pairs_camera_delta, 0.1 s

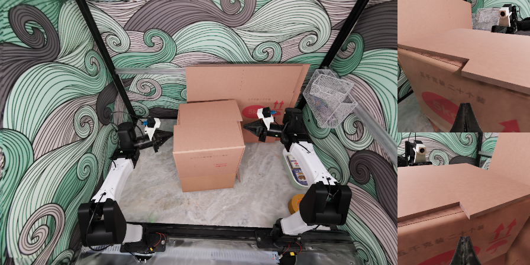R 214 -28 766, -93 -16 33, 34 -73 59, 0. L -127 9 766, 90 -27 34, 43 66 -61, 0. Camera 911, -2 -64 -77

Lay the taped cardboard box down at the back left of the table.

R: position x=+1 y=+2 z=+6 rotation rx=-0.4 ry=+0.2 rz=-0.2 | L: position x=-2 y=-1 z=-8 rotation rx=+2.0 ry=-0.3 rz=+0.2
